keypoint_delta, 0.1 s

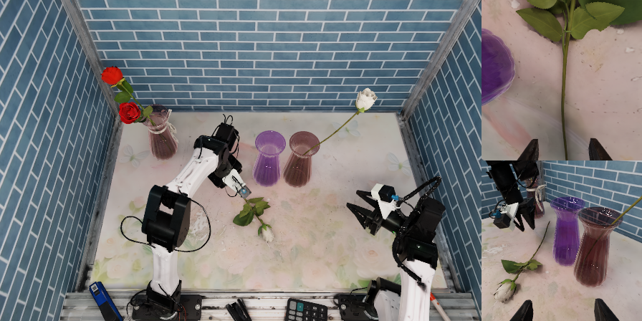R 325 910 459, -73 18 66, 66 -1 75, 46. L -33 1049 607, 20 97 16, -75 26 -61, 38. Camera 1158, 0 84 54, 100 0 0

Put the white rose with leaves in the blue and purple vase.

R498497495492499487494502498 L500500500497501497504499503
